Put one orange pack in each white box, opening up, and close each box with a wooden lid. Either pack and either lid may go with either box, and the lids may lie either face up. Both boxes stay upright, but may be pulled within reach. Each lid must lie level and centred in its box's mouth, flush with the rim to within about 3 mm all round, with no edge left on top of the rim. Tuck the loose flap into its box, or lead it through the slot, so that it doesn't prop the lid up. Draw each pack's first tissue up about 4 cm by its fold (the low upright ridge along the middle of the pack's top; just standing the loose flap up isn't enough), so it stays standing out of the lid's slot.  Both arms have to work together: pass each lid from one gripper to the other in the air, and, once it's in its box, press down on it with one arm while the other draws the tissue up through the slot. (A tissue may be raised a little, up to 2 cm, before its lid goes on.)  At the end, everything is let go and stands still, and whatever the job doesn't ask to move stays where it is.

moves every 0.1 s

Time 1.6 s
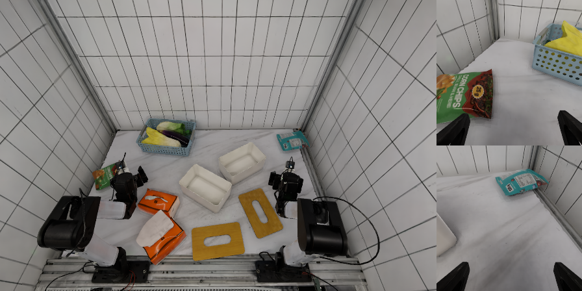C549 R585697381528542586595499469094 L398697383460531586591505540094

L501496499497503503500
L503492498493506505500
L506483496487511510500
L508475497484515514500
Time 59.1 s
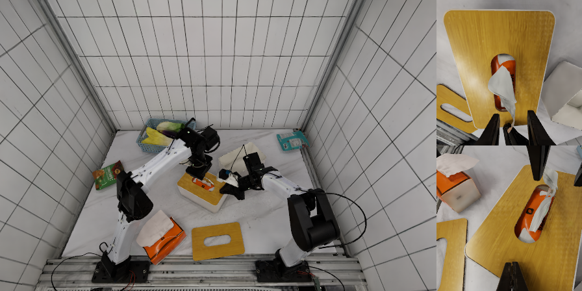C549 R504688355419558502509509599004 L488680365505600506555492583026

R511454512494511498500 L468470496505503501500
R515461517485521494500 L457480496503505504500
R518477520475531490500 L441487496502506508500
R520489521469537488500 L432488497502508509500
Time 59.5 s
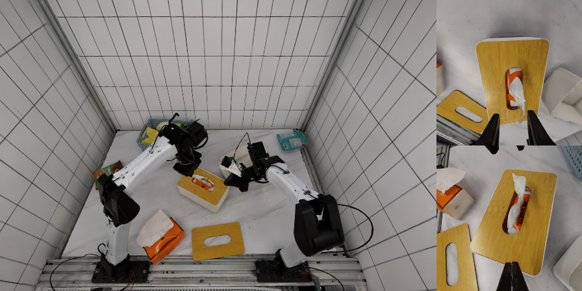C549 R509679360426567509529521593004 L475674364503600509557491581026

R521494523468542488505 L425488497503511510509
R522497526469546488505 L421487496503512511509
R523499528471549488506 L420491496505514511518
R523499529474551488505 L420495497505514511513
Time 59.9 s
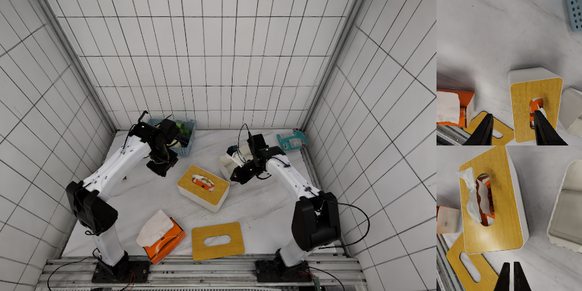C549 R517679367444582514569537562008 L449670363494599512563494577044

R523498531478553489508 L420501497505515511517
R523498531481554489506 L422502500506515512510
R523498532484555489509 L423506502506515513509
R523497533486556488507 L424508503505516513500
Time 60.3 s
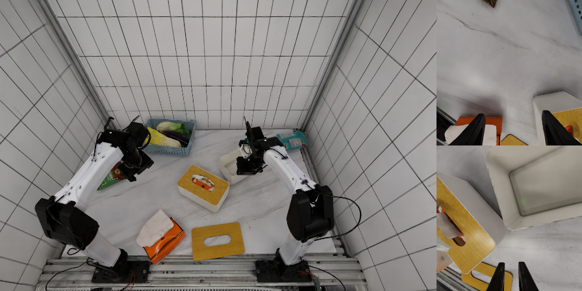C549 R528681374467593518594531511019 L423671361485598516569498572059

R522497532487557488510 L428510503504515513500
R522498530488557487507 L432510504504515513500
R523499529490557487509 L450508505503514511500
R524501527491557486506 L465505506503512509500
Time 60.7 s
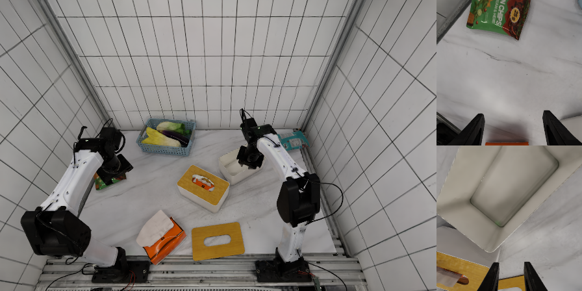C549 R537680381493599516589513457030 L402674360477595519574505567060

R523504524494556486505 L482502507503510506500
R522506522497554486500 L492501505503507504500
R518506515500543488500 L496499503502505502500
R513505512502534490500 L497499502502503502500
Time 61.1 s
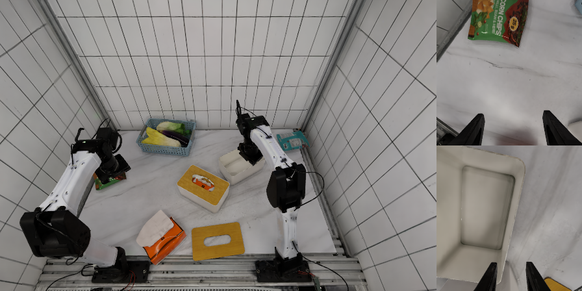C549 R545682386514599508561498421033 L400675362476595521578506562060

R507502508503521494500 L497500501
R501500508504513497500 L497500501
R497500508504506499500 L498500501
R495501509504503500500 L498500501
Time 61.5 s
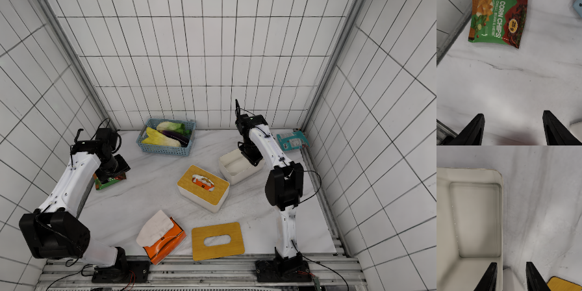C549 R547682384520598506550495414033 L399675362475594523579506561060

R494501511505502501500
R494501511505502502500
R495501511504501502500
R496501510504500501500
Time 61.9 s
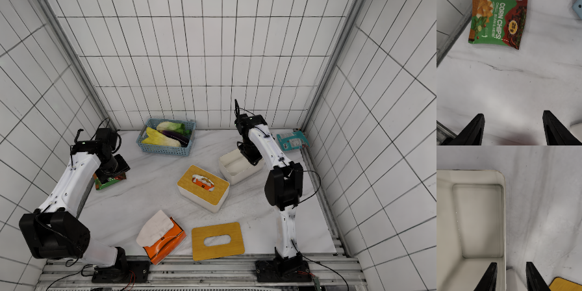C549 R546682386520598507549497413033 L399675362475594524579506561060

R497502507
R498501503
hold
hold
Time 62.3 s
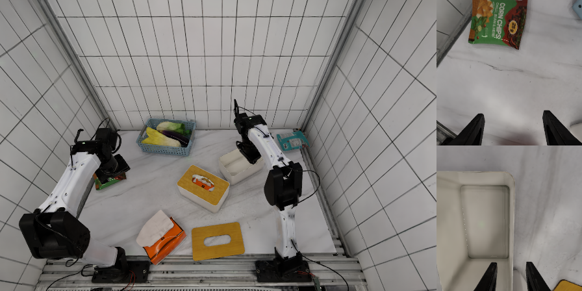C549 R545682388519598510549500413033 L399675362475594524579506561060

R501501498
R501501498
R501501497
R501501498
R501501498
hold
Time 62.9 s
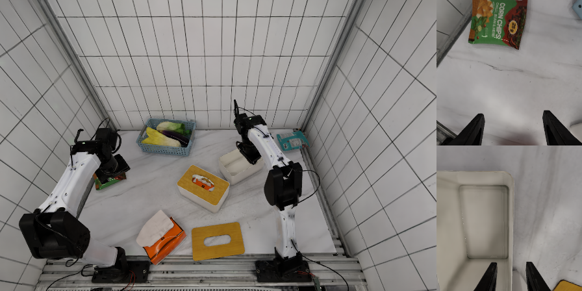C549 R546682387519598510549499413033 L399675362475594524579506561060

hold
R500503499
R500505500
R500505500
R499504503501500501500
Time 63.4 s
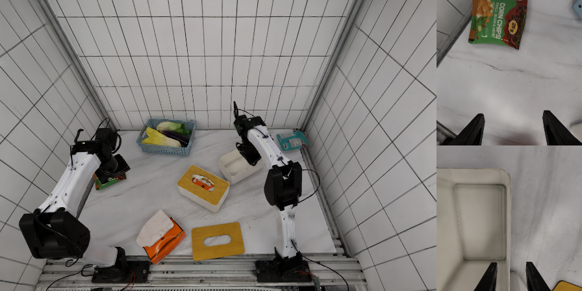C549 R546684387520598508549497413033 L399675362475594524579506561060

R498505503
R498504504
R498506503
R498505504
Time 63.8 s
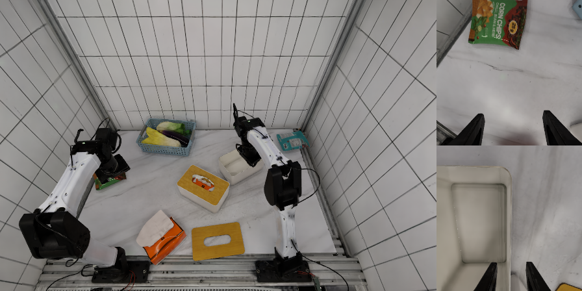C549 R546687387520598507549497413033 L399675362475594524579506561060

R498505503
R498504504
R498505504
R498504503
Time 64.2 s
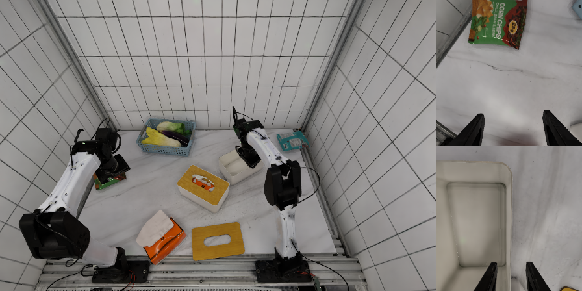C549 R546690387520598507549496413033 L399675362475594524579506561060

R498503503
R498503503
R498501504502500502500
R498501503503500502500
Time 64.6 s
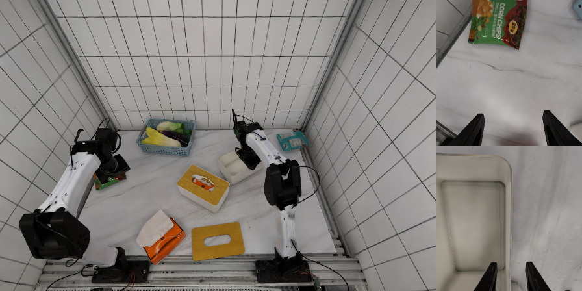C549 R546692387520598506549496413033 L399675362475594524579506561060

R498502504503500502500
R498503503502500502500
R498501503503500502500
R498501504503500502500
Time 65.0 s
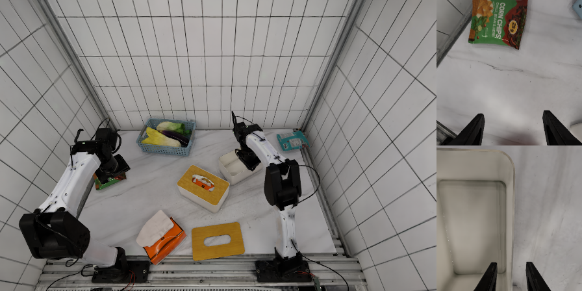C549 R546695387520598506549495413033 L399675362475594523579506561060

R498502503502500502500
R498500504503500502500
R498502504503500502500
R498502502502500502500
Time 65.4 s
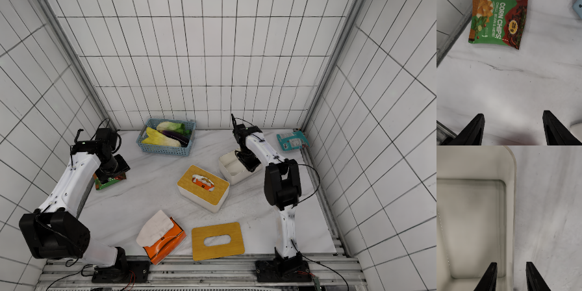C549 R546697387520598506549495413033 L399675362475594523579506561060

R498501503503500502500
R498501504503500502500
R498499503503500502500
R498496503503500502500
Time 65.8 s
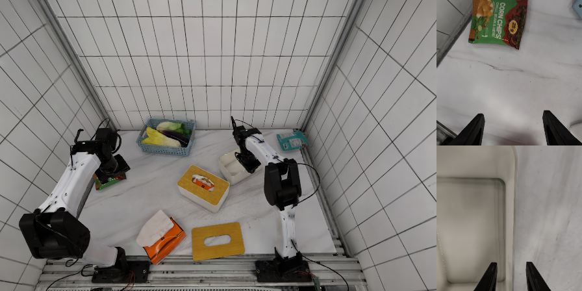C549 R546700387520598506549495413033 L399675362475594523579506561060

R498494503503500502500
R498493503503500502500
R498493503503500502500
R498493502502500502500
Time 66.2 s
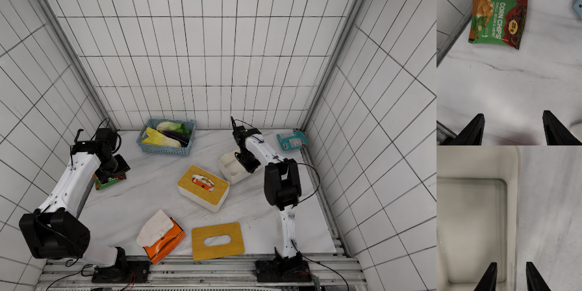C549 R546700387520598507549496413033 L399675362475594523579506561060

R499493502
R499493501
R499494501
R499495501
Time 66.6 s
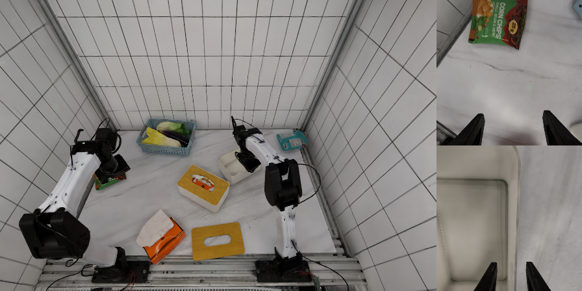C549 R546698387519598508549498413033 L399675362475594523579506561060

R499498501
hold
hold
hold
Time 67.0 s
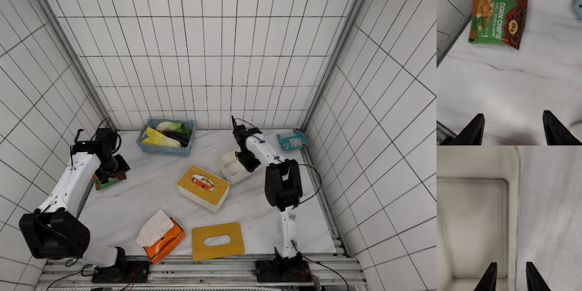C549 R545698387519598508549498413033 L399675362475594523579506561060

hold
hold
R499500501500500500494
R499500501500500500494
R500500501500500500488
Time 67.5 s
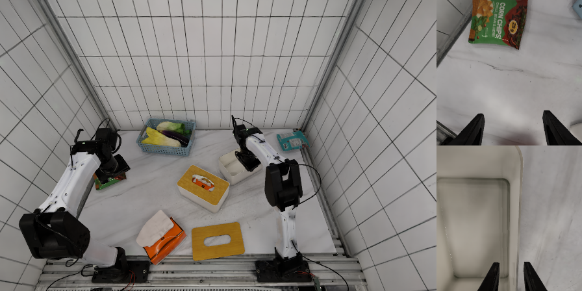C549 R545698388518598509549499413027 L399675362475594523579506561060

R500501500500501500488
R500502500500501500488
R500502500500500500490
R500502500500500500492
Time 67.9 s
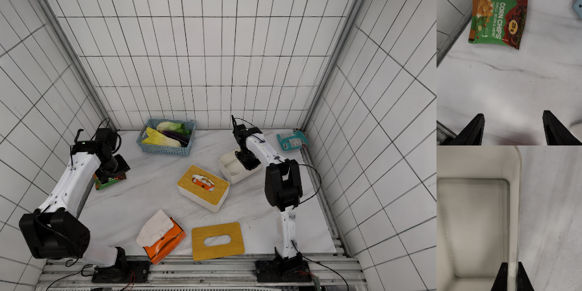C549 R545698388518598509549499413009 L399675362475594523579506561060

R500502500500500500494
R500502500500500500495
hold
hold
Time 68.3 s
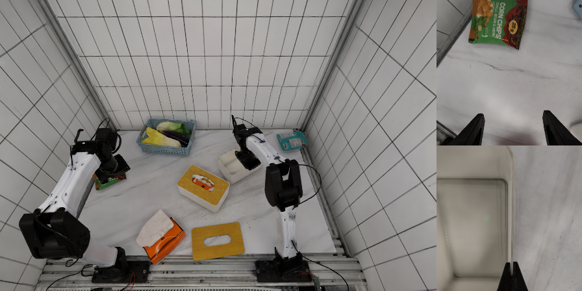C549 R545698388518598510549500413003 L399675362475594523579506561060

R500502499
R504502493499500499504
R507501488
R514501476
R520500466
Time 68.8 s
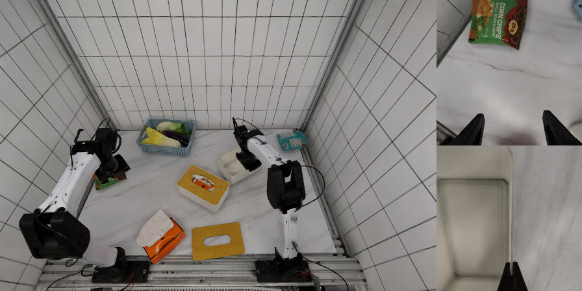C549 R546698385517598512549503413002 L399675362475594523579506561060

R525500457497500498500
R527500456496500498500
R527501457496499498500
R526501459496499498500
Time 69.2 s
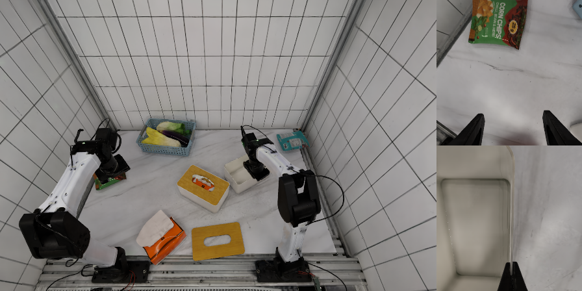C549 R553697373517598512547503412002 L399675362475594523579506561060

R522501465496498498500
R518501470496498498500
R511501480497498498500
R507501487497498498500
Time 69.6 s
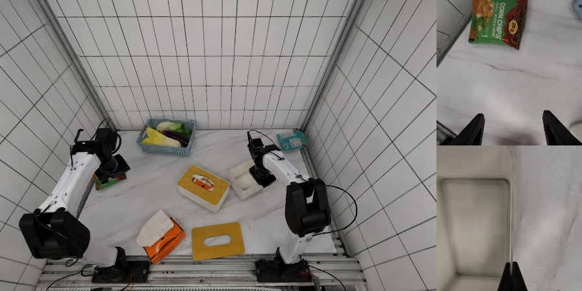C549 R557697367517598511548502412002 L399675362475594523579506561060

R505501491497498498500
R505501492497499498500
R505501492497499498533
R505501492497499498533
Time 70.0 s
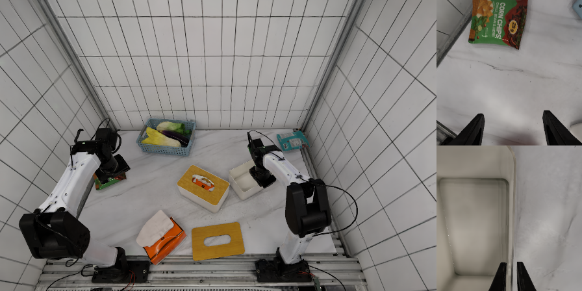C549 R557697366517598510548501412023 L399675362475594523579506561060

R504500493498499498520
R503498497
R503497499
R502497501
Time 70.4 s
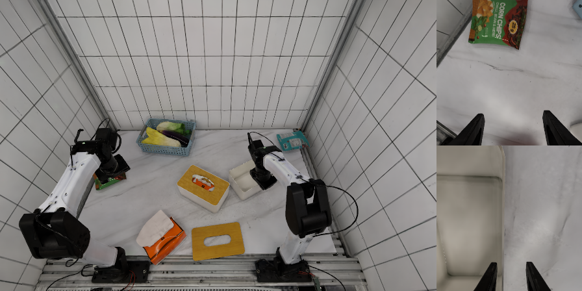C549 R558697364518598509549499413033 L399675362475594523579506561060

R501492501
R501487501
R500473502
R499458505
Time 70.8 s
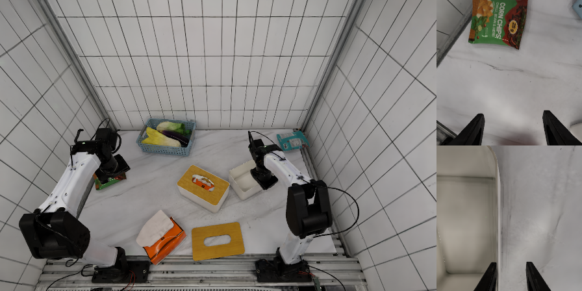C549 R558694364519598508549497413033 L399675362475594523579506561060

R499457506
R500465502
R501482497
R500492497
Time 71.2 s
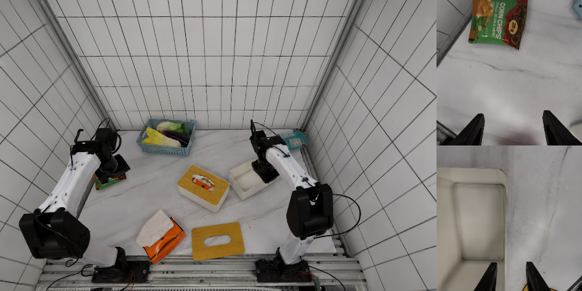C549 R558685364519598509549499413033 L399675362475594523579506561060

R500495500
R499495503
R499495505
R498495506
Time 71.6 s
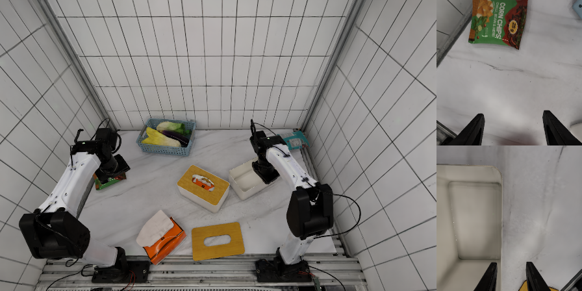C549 R559684364519598508549498413033 L399675362475594523579506561060

R498496505
R499499503
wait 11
R493501498499494501500
R487501495499489501500
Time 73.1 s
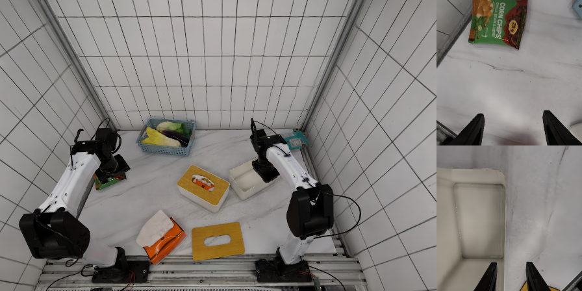C549 R558683365519598509550499413033 L399675362475594523579506561060

R472501486497475501500
R457501478496463502500
R446501470495452503500
R442498466495447504500
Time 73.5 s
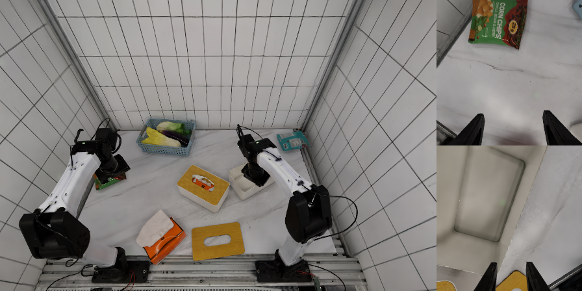C549 R545684361515598511577495437033 L399675362475594523579506561060

R441497466495444505500
R441498466495443505500
R441500465495442505508
R441500464495442505508
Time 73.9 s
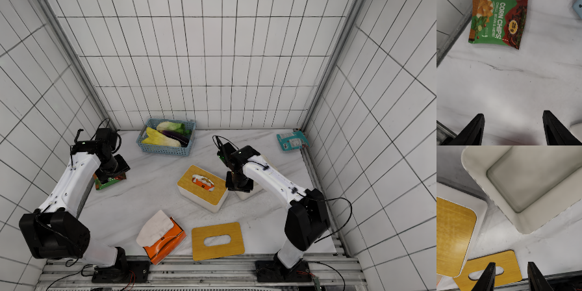C549 R524683353506599512599496489039 L399675362475594523579506561060

R441500464496442505512
R441500465497442505508
R439499467498442506514
R437499469498442506510
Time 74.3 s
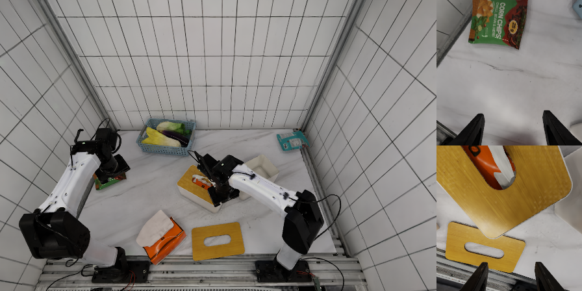C549 R505684342497599510589498546055 L399675362475594523579506561060

R436499470498441507515
R436499469498441507510
R436499467498441507515
R436499466498440507511
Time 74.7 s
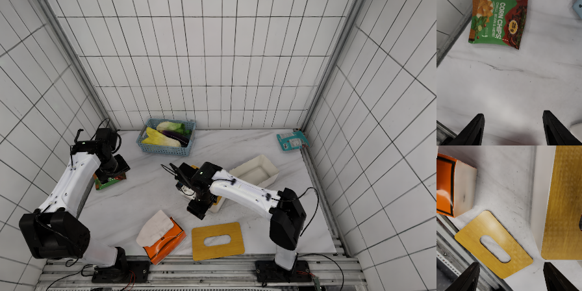C549 R483684333489599505549501587074 L399675362475594523579506561060

R437500465497440507515
R440501464497440506509
R443504462497440506511
R446507460496439505507
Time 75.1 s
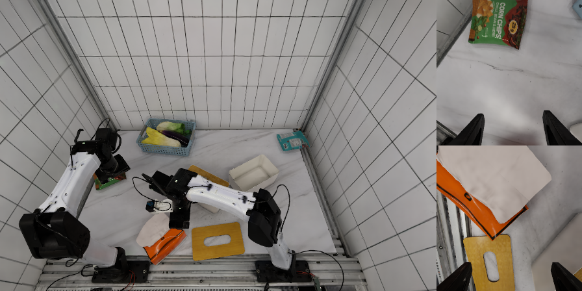C549 R461684323483598498493501600090 L399675362475594523579506561060

R451513461496441505506
R454518462496442505500
R469518467496454504500
R479514473495464503500
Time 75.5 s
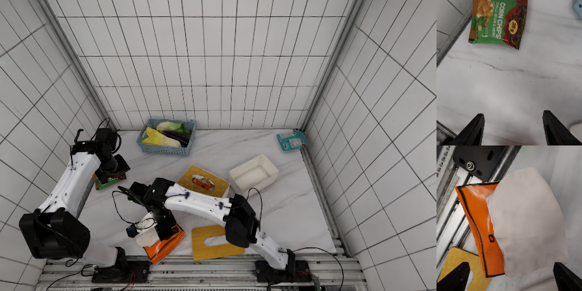C549 R446690313482598490445499584093 L399675362475594523579506561060

R492507480495477502500
R496501486495486502500
R500500487495492501500
R500500488495495500500
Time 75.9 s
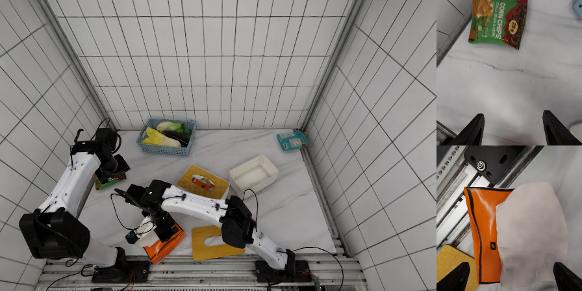C549 R445691312483598488435498576093 L399675362475594523579506561060

R500500488494497500500
R500500488494497500500
R500501489495498500500
R500502492497498500500
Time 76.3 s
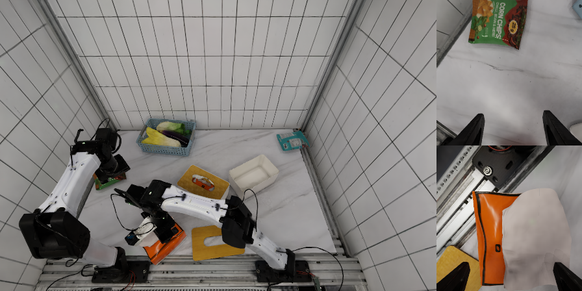C549 R444690310482597484433500575093 L399675362475594523579506561060

R500502495
R501502498
R501502500
R501502501
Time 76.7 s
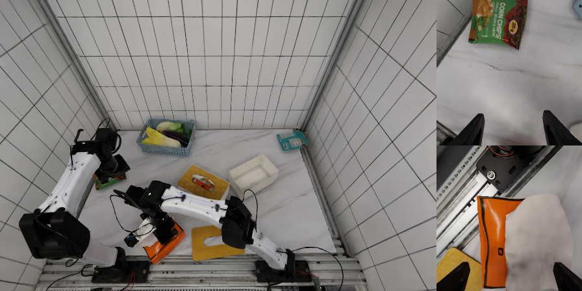C549 R444690308482597483432501574093 L399675362475594523579506561060

R501502501
R501502501
R501502501
R501502501
R501502501
R501502501
R501502501
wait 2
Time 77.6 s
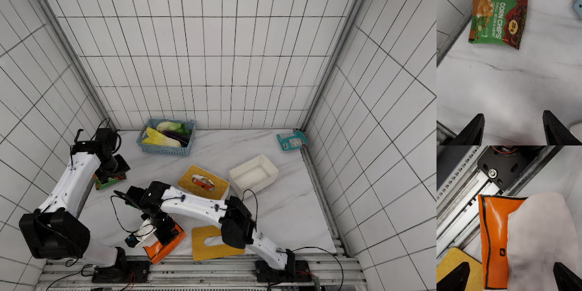C549 R445691308483597482433502574093 L399675362475594523579506561060

R499498502
R499498502
R499498502
R499498502
R499498501
R499498501
R499498501
R499498501
R499501500
R499504499
R500505499
R501507498
